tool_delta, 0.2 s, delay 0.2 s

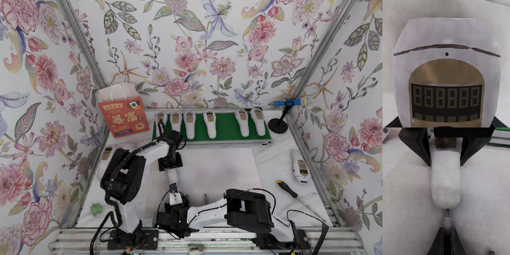R -77 859 316, -15 50 85, 98 -4 20, 9. L -109 853 457, -1 99 14, 97 -2 24, 66. Camera 875, -1 76 64, 100 1 0

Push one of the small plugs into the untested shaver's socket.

R506499500500504503491 L500502500499500500469
